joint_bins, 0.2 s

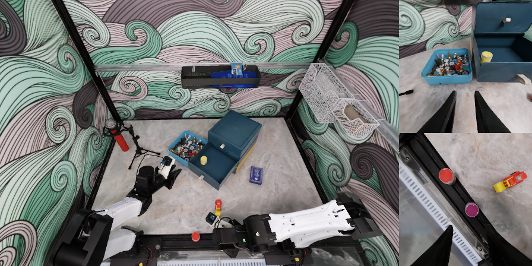R joints 94 72 47 -49 11 40, 15 -51 90, 18 28 -94, 80 -60 -2, 56. L joints -16 70 14 34 22 8, 299 148 118, 72 -60 -34, -64 -77 0, 32. Camera -130 38 871, 65 0 -76, -2 -100 -1

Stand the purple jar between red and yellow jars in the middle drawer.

129 128 128 128 128 129 154 128 128 128 128 128 128 87
